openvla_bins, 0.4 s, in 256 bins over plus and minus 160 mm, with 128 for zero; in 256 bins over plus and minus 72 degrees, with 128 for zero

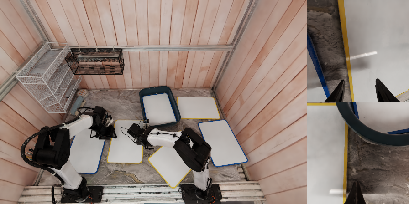R -44 229 913, -1 19 98, 100 2 0, 0. L -263 225 919, 33 60 73, 94 -19 -27, 50. Camera 881, 0 -64 -77

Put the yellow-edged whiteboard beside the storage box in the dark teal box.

128 133 134 128 128 128 0 128 132 133 128 128 128 135
